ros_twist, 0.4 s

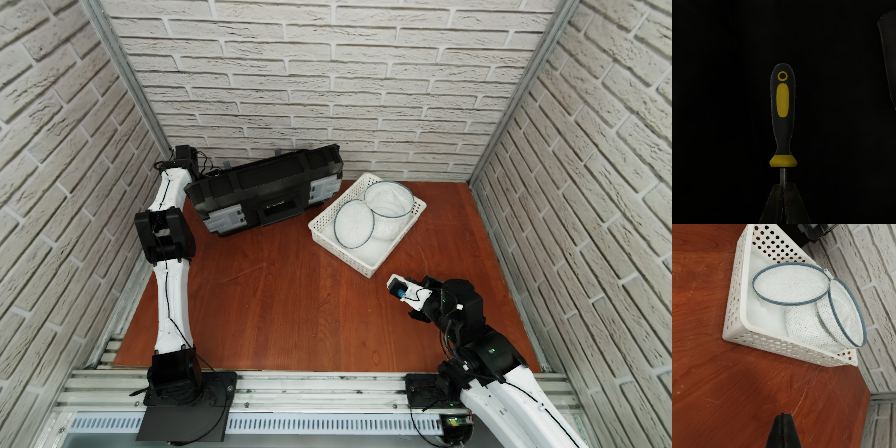R 217 -216 162, 83 31 -46, 56 -45 70, 0. L 611 335 60, 45 -50 -74, -89 -15 -44, 4. Camera -118 -12 816, 62 -2 -79, 0 -100 3

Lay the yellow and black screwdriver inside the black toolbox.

right_twist: {linear: {x: 0.000, y: 0.000, z: 0.000}, angular: {x: 0.00, y: 0.00, z: 0.00}}
right_gripper: {position: 0.000}
left_twist: {linear: {x: -0.002, y: 0.003, z: 0.000}, angular: {x: 0.00, y: 0.01, z: 0.01}}
left_gripper: {position: 0.000}
